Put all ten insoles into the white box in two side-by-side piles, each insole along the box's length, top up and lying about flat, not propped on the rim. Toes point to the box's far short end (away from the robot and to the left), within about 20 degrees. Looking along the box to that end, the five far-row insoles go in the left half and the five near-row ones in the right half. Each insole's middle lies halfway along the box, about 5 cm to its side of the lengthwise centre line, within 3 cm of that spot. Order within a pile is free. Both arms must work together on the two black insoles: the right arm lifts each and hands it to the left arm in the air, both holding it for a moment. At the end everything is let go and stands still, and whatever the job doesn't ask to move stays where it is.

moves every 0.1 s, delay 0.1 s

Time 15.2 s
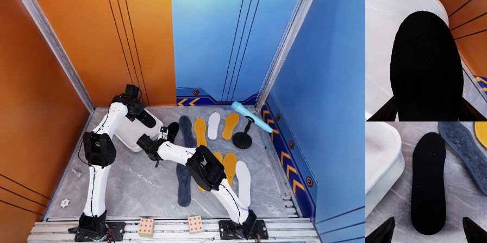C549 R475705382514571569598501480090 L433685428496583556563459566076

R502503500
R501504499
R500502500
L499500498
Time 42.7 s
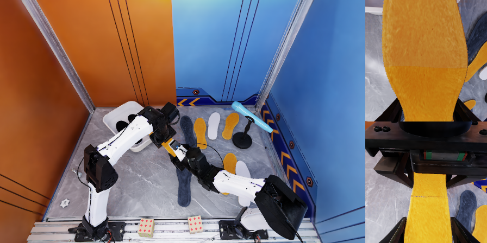C549 R490676358441532574571476567057 L479676370506596527573477565063

R500498499 L500499500500500500478
R500498499501500500528
R500498499501500500528
R500498500501500500521
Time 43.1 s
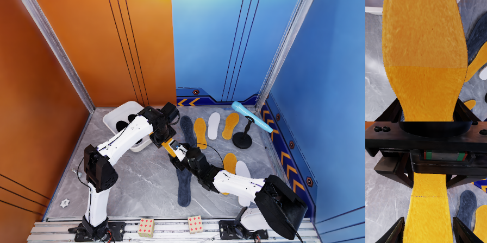C549 R490676358441532574571477567083 L479676370506596527573477565063

R501498500
R501498500
R500498500
R510489491500502500500
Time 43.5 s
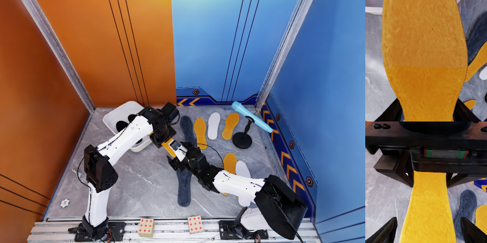C549 R490676358441532574571476567084 L479676370506596527573477565063

R519481482
R534492497495511499500 L490500511
R544512517489520497500 L480500522
R550539537482527495496 L468502540503499500490
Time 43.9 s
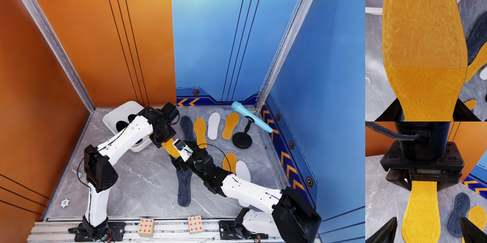C549 R497669356444528578575478562084 L478675371505596527573478564063

R554548547479531495500 L458506554505498500490
R552541549480531498495 L456513562507497502490
R550532550483531501500 L459519566509498502490
R550530550484531503500 L462522569510498503490
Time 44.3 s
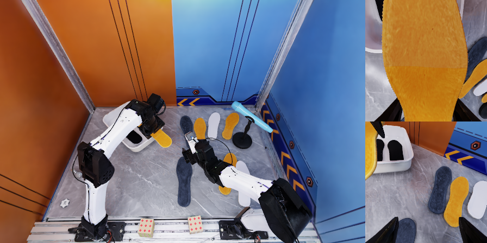C549 R512682370468546583589484543079 L464675385503595532570475567063

R550532549484531504500 L461522571512497504490
R551535550484531505495 L459520574513496504490
R552536550484531506495 L457519574514496504490
R552537549485530507500 L457519573514496504490
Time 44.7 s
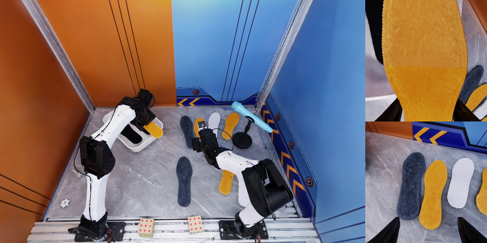C549 R529693390494559581599493512074 L448681406499591542567470568063

R552538547485528507500 L457519571513496504490
R543534536487523506500 L466516560511496504490
R534530527489518505500 L473514549510497503490
R519521511492511503500 L485511530506499503490
